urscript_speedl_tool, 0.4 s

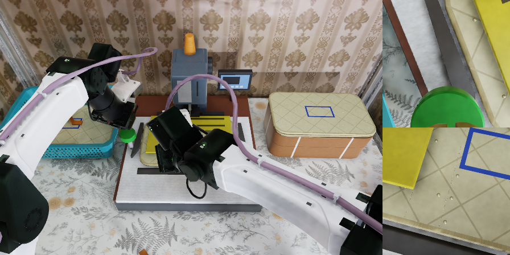R -42 540 392, -19 75 63, 97 3 26, 51. L -182 536 486, 14 93 33, 93 0 -37, 0. Camera 704, -2 75 66, 100 2 0

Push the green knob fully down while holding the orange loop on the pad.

speedl(in_tool([0.037, 0.004, 0.038, -0.17, -0.01, 0.17]), a=5) # right
rq_move(142) # right
speedl(in_tool([0.000, 0.000, 0.000, 0.00, 0.00, 0.00]), a=5) # left
rq_move(255) # left
